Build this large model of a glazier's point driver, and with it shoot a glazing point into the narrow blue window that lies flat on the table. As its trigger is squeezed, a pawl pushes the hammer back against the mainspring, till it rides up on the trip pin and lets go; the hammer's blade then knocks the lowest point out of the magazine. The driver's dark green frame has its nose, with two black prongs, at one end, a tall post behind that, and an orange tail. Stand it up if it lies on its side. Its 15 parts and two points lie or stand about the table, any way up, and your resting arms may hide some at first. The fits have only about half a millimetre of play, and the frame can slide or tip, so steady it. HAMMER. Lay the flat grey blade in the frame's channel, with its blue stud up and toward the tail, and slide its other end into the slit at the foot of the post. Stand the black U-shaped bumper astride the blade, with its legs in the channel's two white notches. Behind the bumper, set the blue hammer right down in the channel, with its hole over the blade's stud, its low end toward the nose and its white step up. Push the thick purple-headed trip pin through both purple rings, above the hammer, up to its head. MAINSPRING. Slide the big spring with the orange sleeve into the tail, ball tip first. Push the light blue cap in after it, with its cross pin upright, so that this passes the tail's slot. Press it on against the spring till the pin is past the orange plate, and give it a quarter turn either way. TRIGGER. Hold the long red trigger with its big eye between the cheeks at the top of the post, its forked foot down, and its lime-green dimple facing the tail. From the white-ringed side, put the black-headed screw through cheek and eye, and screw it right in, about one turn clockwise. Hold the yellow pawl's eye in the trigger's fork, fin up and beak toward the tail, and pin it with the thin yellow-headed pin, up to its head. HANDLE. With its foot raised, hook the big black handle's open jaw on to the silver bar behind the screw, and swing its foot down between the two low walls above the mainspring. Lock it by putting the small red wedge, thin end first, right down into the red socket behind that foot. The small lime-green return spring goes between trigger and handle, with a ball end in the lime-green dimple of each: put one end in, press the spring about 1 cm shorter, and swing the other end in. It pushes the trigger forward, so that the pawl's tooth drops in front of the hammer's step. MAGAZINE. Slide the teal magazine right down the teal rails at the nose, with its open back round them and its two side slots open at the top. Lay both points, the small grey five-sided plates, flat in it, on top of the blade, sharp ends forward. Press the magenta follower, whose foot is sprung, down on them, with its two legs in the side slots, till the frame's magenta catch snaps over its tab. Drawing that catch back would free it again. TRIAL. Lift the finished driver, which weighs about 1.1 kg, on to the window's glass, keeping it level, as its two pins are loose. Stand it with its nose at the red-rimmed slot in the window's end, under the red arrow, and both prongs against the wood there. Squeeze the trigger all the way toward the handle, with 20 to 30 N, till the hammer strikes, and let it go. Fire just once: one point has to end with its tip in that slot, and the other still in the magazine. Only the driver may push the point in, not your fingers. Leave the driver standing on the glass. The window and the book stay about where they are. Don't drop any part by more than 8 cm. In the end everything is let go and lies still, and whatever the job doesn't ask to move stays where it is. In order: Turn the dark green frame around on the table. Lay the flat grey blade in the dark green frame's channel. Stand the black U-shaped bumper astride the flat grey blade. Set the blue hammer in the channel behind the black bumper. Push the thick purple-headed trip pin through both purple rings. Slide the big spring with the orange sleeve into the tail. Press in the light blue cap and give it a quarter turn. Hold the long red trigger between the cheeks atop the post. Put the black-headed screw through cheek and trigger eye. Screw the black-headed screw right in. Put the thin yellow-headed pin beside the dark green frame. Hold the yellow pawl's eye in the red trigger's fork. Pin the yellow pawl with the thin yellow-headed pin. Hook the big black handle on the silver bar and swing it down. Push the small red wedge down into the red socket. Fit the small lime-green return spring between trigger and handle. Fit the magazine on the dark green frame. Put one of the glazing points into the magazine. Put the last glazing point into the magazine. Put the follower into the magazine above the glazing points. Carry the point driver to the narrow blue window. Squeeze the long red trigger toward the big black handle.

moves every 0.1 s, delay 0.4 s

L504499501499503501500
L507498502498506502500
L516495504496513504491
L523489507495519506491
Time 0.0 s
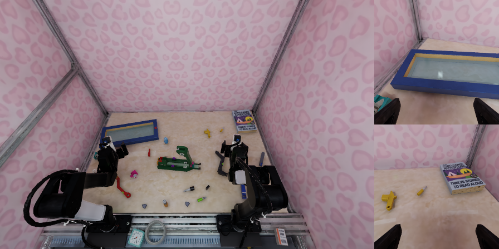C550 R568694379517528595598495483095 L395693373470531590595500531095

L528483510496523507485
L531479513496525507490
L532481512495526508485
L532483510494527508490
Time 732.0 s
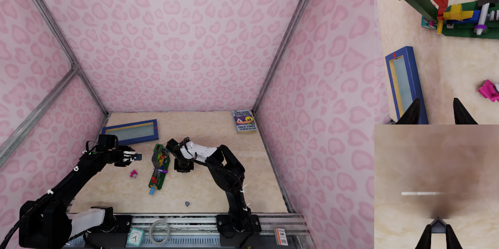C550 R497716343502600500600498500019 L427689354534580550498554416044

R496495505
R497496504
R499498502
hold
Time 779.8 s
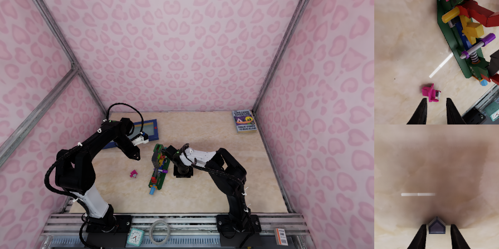C550 R497719336503600502600497500031 L433691352526596491572474435026

R498475497507503508500 L512453507509492496505
R499481497506503507500 L511460505509493496500
R497484498508503508500 L510458504510493496505
R496485498510504510500 L510458504509492496500
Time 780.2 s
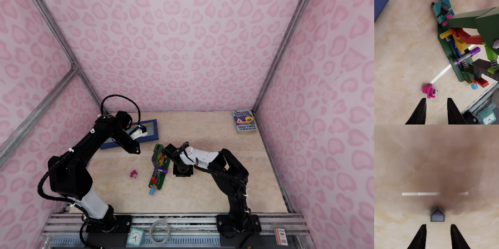C550 R496714337501600504600499500031 L435680354528596500576478439032

R496484497513505512500 L511451508511491495500
R494484501511504511500 L509460506510493496500
R492483503512505513500 L508460505509492497500
R491483504513506514500 L508458505510492497500
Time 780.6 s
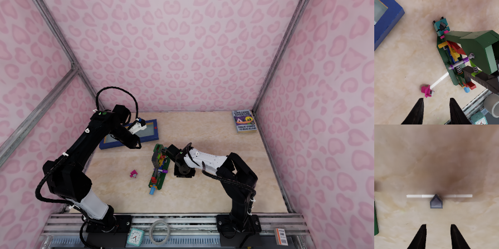C550 R497710334497600508600504498031 L438670356530595508579480442035

R493483500514506514500 L509450509512491497500
R491482503512505512500 L506463508510493497500
R489480504514506514500 L511468508508492497500
R490480503516507516500 L516471508506492498500
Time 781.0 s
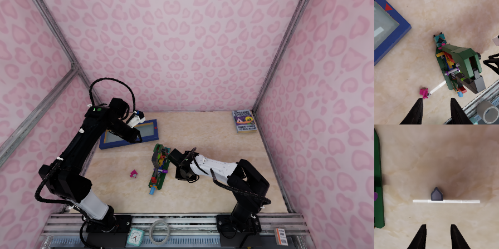C550 R498708331488598519599513495031 L442657359532593519583482447036

R493481501514506515500 L518472509506493498500
R490479500515506516500 L526484506504496498500
R487478499516507517500 L531499502500499498500
R488480495516507517500 L537506501498501498500
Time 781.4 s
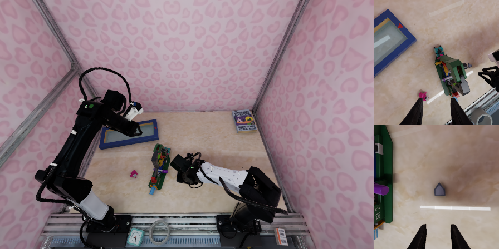C550 R498706328480593529597523493031 L445646361534590529586484451036

R489480494516508517500 L541507503498501497500
R488479495516509518500 L541506503499501497500
R488479493516509518500 L543505503500502496500
R490480498513509516500 L531501505502501497500
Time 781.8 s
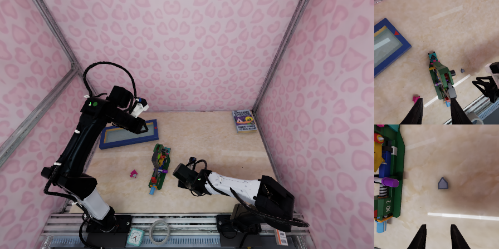C550 R497704323471587541594534493031 L455644360535589528585482450036

R490480498513509516500 L533501507502501496500
R491479497514510517500 L537500507502501495500
R491480491515510517500 L546502506501503495500
R492480496512509515500 L537501505502502495500
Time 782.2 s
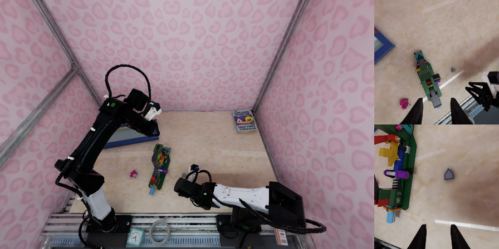C550 R496702317464578551589545496031 L467648358536591520583478448036

R493480501510509515500 L534506503501501496500
R495481503509509514500 L534510500499499496500
R496483501509507512500 L536513501499499497500
R495484501507506510500 L533524499498496500500
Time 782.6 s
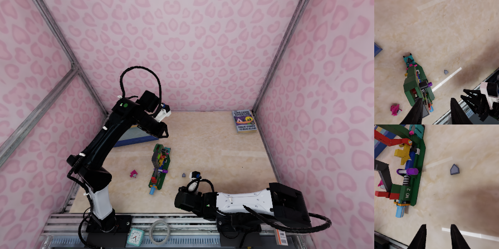C550 R494701312458568560585553498031 L478651358538591516581476446036

R496485505505505509500 L524530498497492502500
R496487506504505507500 L516531497498489503500
R496489505503503506500 L512534496498487505500
R496490505502503505500 L511533496499485505500
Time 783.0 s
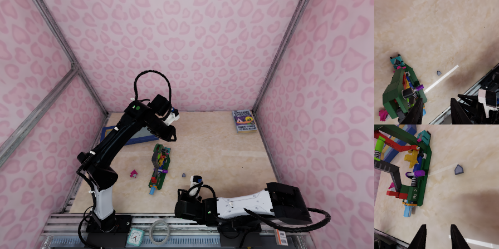C550 R494699311457561566581559498031 L487656354537592511581474447036

R496490504502502504500 L511531496500485505500
R497492504502502504500 L510532496499485505500
R497493503502501503500 L510533495499485505500
R498494502 L510537495498485506500
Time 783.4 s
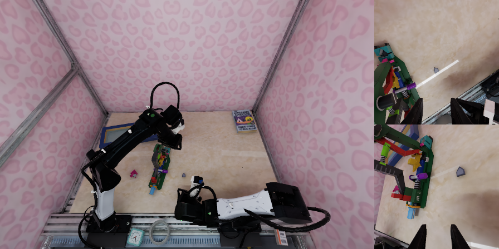C550 R493698311457559568579561497031 L490670350527596505588477458036

R499496501 L510543494497484507500
R499498500 L509546493496484508500
L508546492496485509500
L507543492496486508500
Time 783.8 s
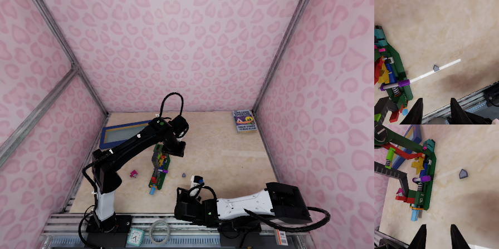C550 R493696312456557570577564497031 L492680345519598502594482470036

L507538493497487507500
L505533494498488506500
L504528495499490506500
L502524496499492505500
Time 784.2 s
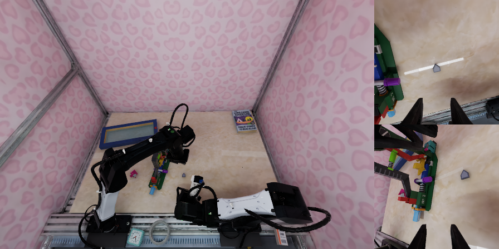C550 R493696312456556570577564497031 L494692341511599497598489482036

L500518498500494504500
L499516498500495504500
L499515498500496504500
L499516497499496504500
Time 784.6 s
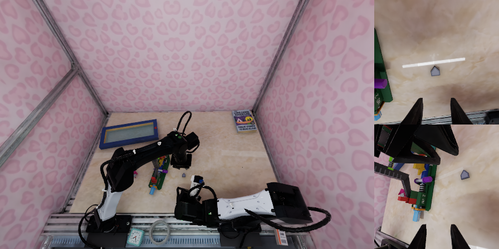C550 R493696312456556570577564497031 L496701339505600493600494492036

L499517496499497504500
L500515496500497503500
L500514496500497503500
L499513496500497503500
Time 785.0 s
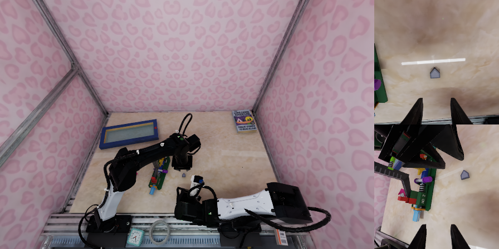C550 R493696312456556570577564497031 L497704338503600491600497497036

L498512497500498503500
L498510498
L498508498
L498508498
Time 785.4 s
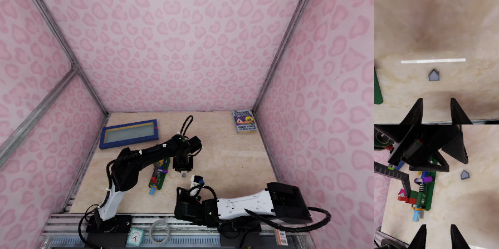C550 R493696312456556570577564497031 L497707337502600491600498500036

L498508499
L497507499
L498505500
L498502501
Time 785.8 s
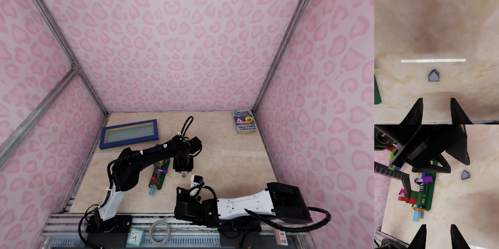C550 R492696312456556570577564497031 L497707337501600491600499501036

hold
hold
hold
hold
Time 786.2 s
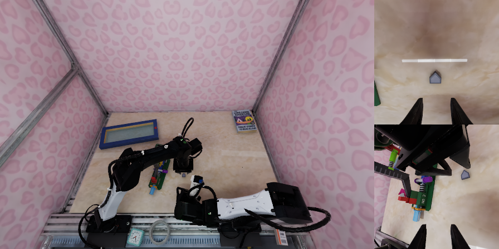C550 R492696312456556570577564497031 L497709336500600491600500501036

L499506500
L499512499
L500511500
L501511501501501500500
L502510502
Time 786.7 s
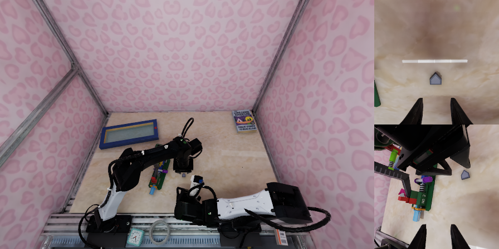C550 R492696312456556570577564497031 L497710337499600491600501501036

L501512501
L501509501
L502508501
L502508501
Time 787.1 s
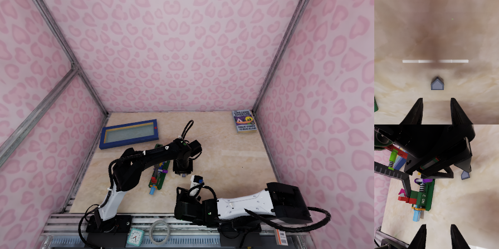C550 R492696312456556570577564497031 L496713336499600491600501501036

L501510500
L500511500
L501509500
L501505501
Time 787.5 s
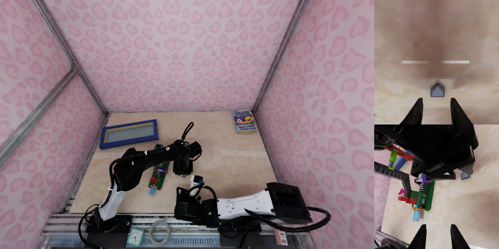C550 R492696312456556570577564497031 L496716336499600492600501501036

L502502501
hold
hold
hold
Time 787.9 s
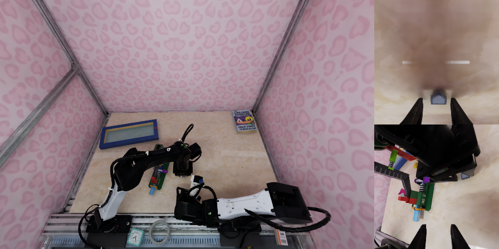C550 R492696312456556570577564497031 L496718336498600491600502501036

L500501500500502500464
L500501500500502500464
L500500500500501500483
L500500500500501500483
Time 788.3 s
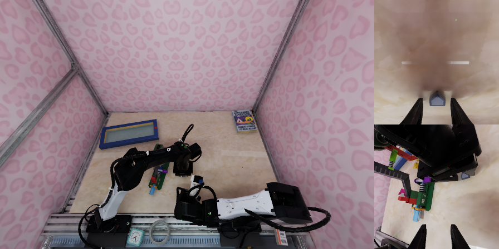C550 R492696312456556570577564497031 L496719336499600492600501501036

L500500500500501500483
hold
hold
hold
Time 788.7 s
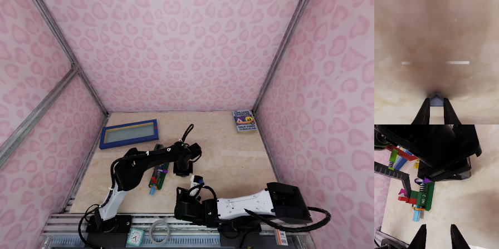C550 R492696312456556570577564497031 L496719336499600492600501501019

hold
L500494500
L500487500
L496473503501500499490
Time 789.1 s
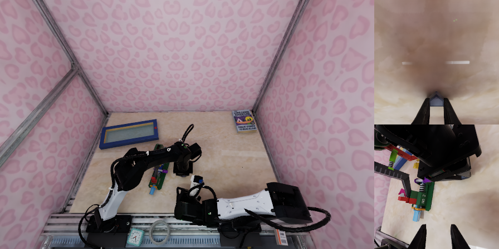C550 R493696312456556570577564497031 L496719336499600492600501500019

L493459506503500498490
L494459507503499497490
L490450511507500495490
L487443515509500492490
L483443518510500492490
R501501506496501500500 L477444518510500492490
R502502511492501500500 L474449517510501494490
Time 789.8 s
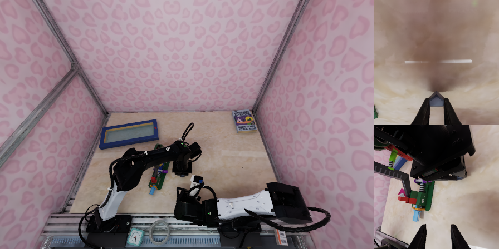C550 R493696312456556570577564497031 L495714336497600492600502498019

R501501511493501500500 L479462511507501496490
R501502515487500499500 L480461512508501495490
R500503520482498499500 L479458513509502494490
R500502517484498499500 L481463511508501495490
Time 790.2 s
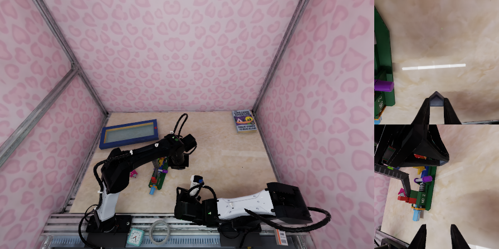C550 R493696314457558569577564494031 L490700341505600501600495497019

R499506514482496499500 L480457513509501494490
R498511513479494498500 L479455513510501493490
R499509512482495498500 L482462511508501494490
R498507514480495499500 L480459512509501493490
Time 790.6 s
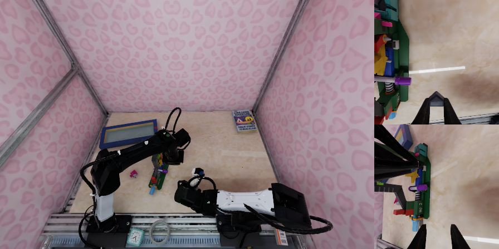C550 R494695323461567564575563480031 L485691344508599507600492495019

R498508513477495499500 L479457512510501493490
R499508521473496499500 L477452514511502493490
R500509522472496500500 L476446516512502492490
R499509516472495500500 L476445521514502492490
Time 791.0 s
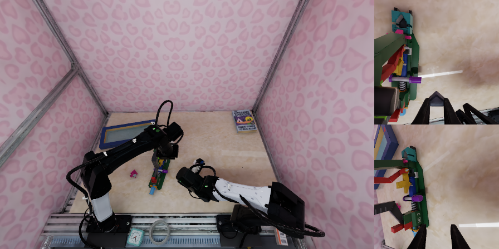C550 R495697328462576552576558471031 L481684347512598512599488493019

R500509511473494501500 L478445526515503491490
R500507504477494501500 L482451524515503492490
R502506503479495501500 L484454528515504493490
R502506503479496500500 L485455532516504493490
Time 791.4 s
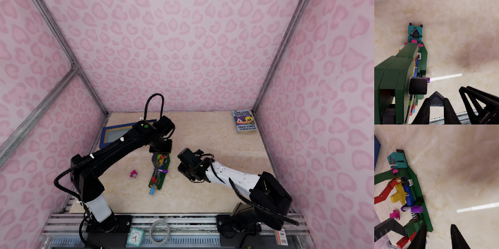C550 R495699340464588530575547454031 L474674351516597520598485491019

R502506507479497500500 L484453538518504493490
R503505501483497500500 L489461530515503493490
R504505499483497500500 L491463531515504493490
R504505499481497500500 L492462535516505493490
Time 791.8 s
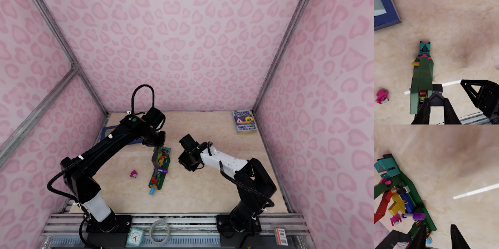C550 R495700347463592512576537446031 L468665359520594529598483487019

R503505507480498500500 L490457543519505493490
R504505502483499500500 L493463537517504493490
R505505496484499500500 L494467538516504494490
R505503493484498500500 L493468541516505495490
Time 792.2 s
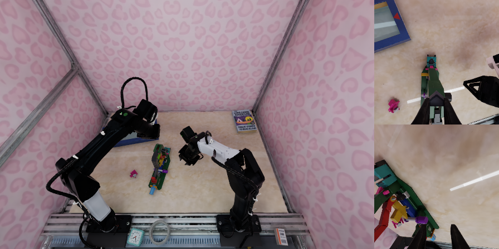C550 R495701352464593499576529442031 L462659367522591536597483483019

R503502494486499500500 L494469538515504494490
R504503493489499500500 L500487527509503497490
R504503487491499500500 L508505514502504500490
R503502487493499501500 L512509510500503500490
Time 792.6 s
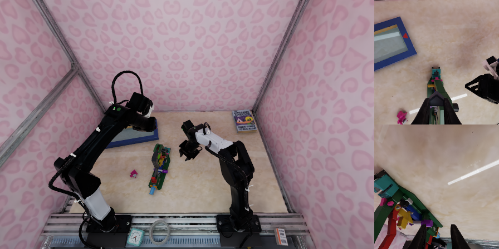C550 R495701356464593488576521438031 L458654376524587543596484479019

R502501490494499501500 L512516506497502501490
R501502491494499501500 L513519501495502502490
R502502492495499501500 L512524498493501503490
R501502495497500500500 L508516499495500502490
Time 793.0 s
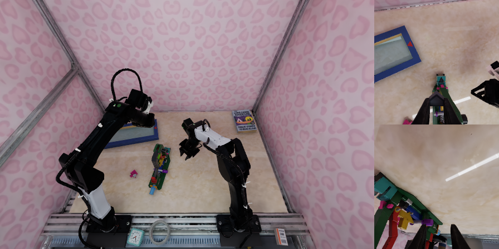C550 R495702357464592484576518438031 L457659382522588542596486478019

R501501498 L507519499494499503490
L507521498493498503490
L509528498491498504490
L507519499494498502490
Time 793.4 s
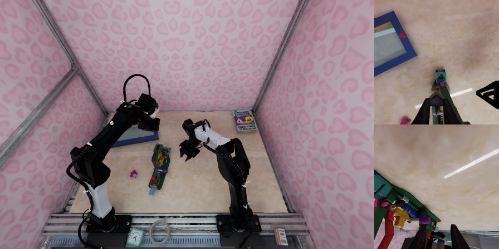C550 R496702355464591480576517438031 L460670380519593531596489476019

L507518500494498503490
L507518499494497503490
L508520499493497503490
L509526497492497504490
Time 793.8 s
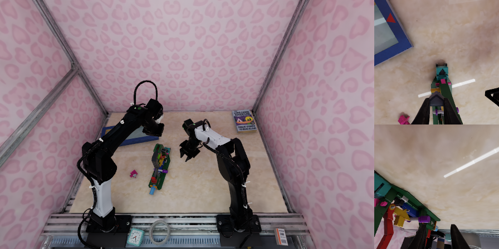C550 R496702355464591479576516437031 L462682378512597519597493476019

L508526497491497504490
L506513499495497502490
L506511500495497502490
L505509499496497502490
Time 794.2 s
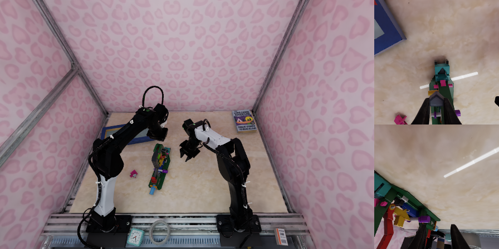C550 R496702355464591479576516437031 L464691376507599509597496476019

L506508500496497501490
L504510498495497502490
L504507498496497501490
L504504499497497501490
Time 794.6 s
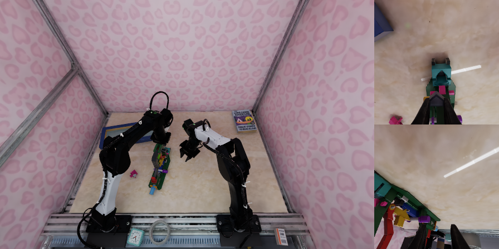C550 R496702355464591479576516437031 L466699376502600501597498477019

L503502498497497500490
L503501499498497500490
L503499499498497500490
L503499499498497500490
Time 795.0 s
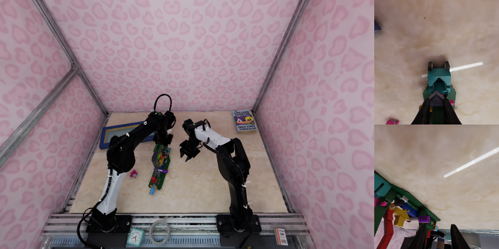C550 R496702355464591479576516437031 L467705375499600495597500477019

L504499499498498500490
L503500498498498500490
L502498498498497500490
L502495499499497499490
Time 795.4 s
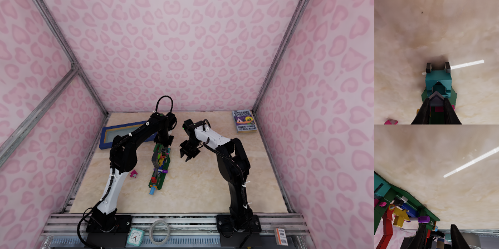C550 R496702355464591479576516437031 L468707374497600493597501477019

L502493500500497499490
L502492500500497498490
L502492500500497498490
L502492501500497498490
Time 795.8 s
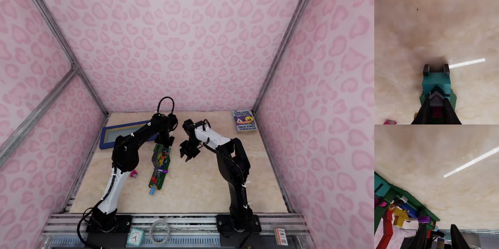C550 R496702355464591479576516437031 L468709374496600491597502476019

L502493501
L501496500
hold
hold
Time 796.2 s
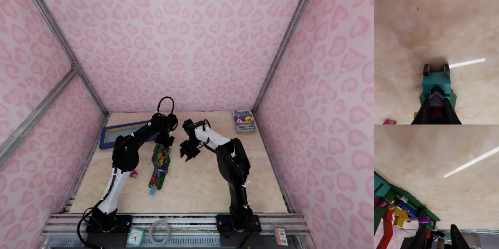C550 R496702355464591479576516437031 L468708374496600491597502477019

hold
hold
L498502500
L497505500501500500490
